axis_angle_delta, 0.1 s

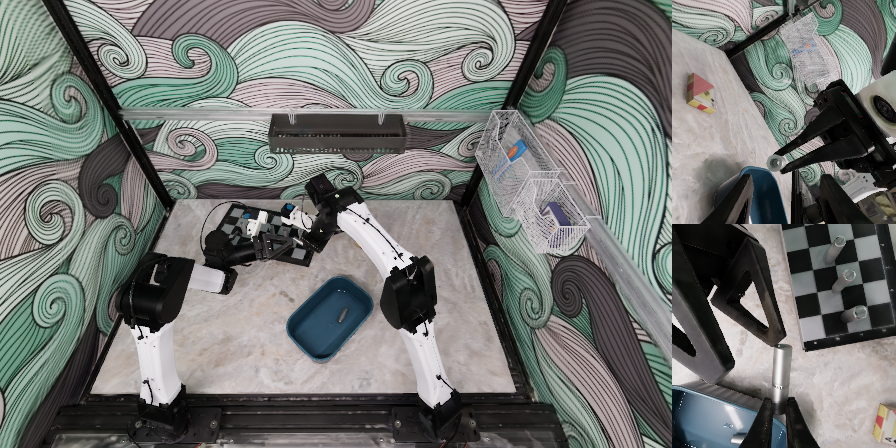R 410 9 185, 15 43 -89, 91 -42 -5, 11. L 414 64 189, 24 -97 6, -48 -7 87, 49. Camera -131 -64 909, 65 -1 -76, 0 -100 1

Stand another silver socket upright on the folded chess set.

right position: 0.0 0.4 0.5; rotation: 0.60 -0.70 0.39 1.1; gripper: 0.0
left position: 0.9 -0.9 0.2; rotation: -0.19 0.36 0.91 1.8; gripper: 5.0
